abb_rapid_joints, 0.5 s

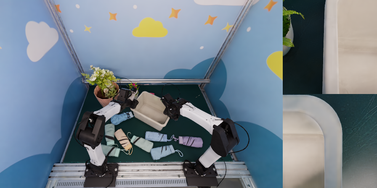R joints 33 95 75 -55 19 64, 327 -158 136, 38 -15 -91, -54 -83 -9, 45. L joints -19 102 69 -9 14 4, 443 106 134, 58 -46 -67, -53 -84 11, 45. Camera -131 66 898, 65 -1 -76, -1 -100 1
T_ROB_R: MoveAbsJ [33.1,95.3,75.4,-55.0,19.1,64.3], vmax, fine, tool0;
T_ROB_R: g_MoveTo 44.7;
T_ROB_L: MoveAbsJ [-19.3,102.4,68.7,-9.4,14.0,4.0], vmax, fine, tool0;
T_ROB_L: g_MoveTo 45.1;

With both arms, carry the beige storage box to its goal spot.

T_ROB_R: MoveAbsJ [33.4,95.4,75.4,-54.9,19.4,64.4], vmax, fine, tool0;
T_ROB_R: g_MoveTo 0.0;
T_ROB_L: MoveAbsJ [-19.3,102.4,68.5,-9.4,14.1,4.0], vmax, fine, tool0;
T_ROB_L: g_MoveTo 0.0;
